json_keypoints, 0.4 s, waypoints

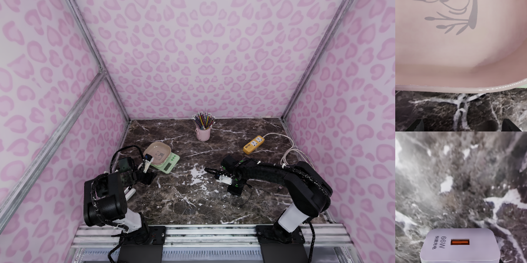R 202 -135 23, 0 0 -100, 90 -43 0, 49. L 304 327 20, 55 -32 -78, -46 -89 4, 66. Camera -119 50 885, 64 1 -77, -1 -100 -1
{"right": {"points": [202.3, -134.4, 142.7, 170.9, -119.6, 22.7, 233.5, -149.6, 22.7]}, "left": {"points": [238.8, 364.5, 112.9, 284.5, 288.2, 21.5, 324.2, 364.9, 18.2]}}

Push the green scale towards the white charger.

{"right": {"points": [199.7, -110.2, 152.3, 175.9, -93.3, 32.3, 222.9, -127.8, 32.3]}, "left": {"points": [279.9, 373.5, 111.3, 321.6, 292.0, 22.6, 370.4, 362.7, 22.2]}}
